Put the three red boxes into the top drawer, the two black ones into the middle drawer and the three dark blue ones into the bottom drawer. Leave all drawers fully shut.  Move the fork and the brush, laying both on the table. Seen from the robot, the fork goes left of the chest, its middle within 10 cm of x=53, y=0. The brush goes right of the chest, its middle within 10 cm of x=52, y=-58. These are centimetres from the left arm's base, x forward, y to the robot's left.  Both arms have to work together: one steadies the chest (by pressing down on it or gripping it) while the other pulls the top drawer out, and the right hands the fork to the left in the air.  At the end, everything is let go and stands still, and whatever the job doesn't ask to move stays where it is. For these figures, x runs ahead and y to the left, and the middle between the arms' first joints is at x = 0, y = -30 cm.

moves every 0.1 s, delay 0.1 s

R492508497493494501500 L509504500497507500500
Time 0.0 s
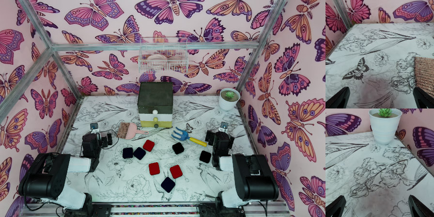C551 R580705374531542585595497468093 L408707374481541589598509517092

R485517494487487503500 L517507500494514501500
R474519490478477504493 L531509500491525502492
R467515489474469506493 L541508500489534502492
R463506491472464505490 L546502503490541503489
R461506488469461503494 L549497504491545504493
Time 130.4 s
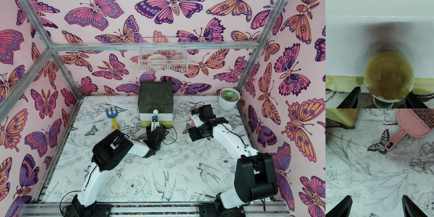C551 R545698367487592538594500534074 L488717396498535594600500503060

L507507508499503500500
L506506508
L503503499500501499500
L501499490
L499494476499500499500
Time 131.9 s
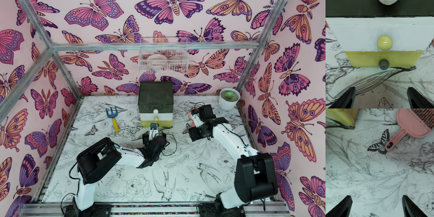C551 R545698367487592538594500534074 L487708376498536593600501501074

L505497497
L504497498
L502498499
hold
hold
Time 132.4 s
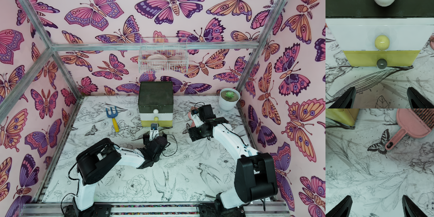C551 R545698367487592538594500534074 L488707376499536593600500500074

hold
hold
hold
hold
hold
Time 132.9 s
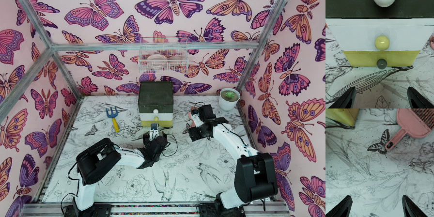C551 R545698367487592538594500534074 L488707376500536593600500500074

hold
hold
hold
hold
hold
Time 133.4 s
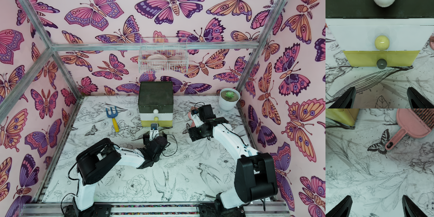C551 R545698367487592538594500534074 L488707376500536593600500500074

hold
hold
hold
hold
hold
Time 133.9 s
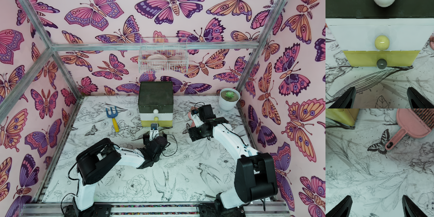C551 R545698367487591538594500534074 L488707376500536593600500500074

done
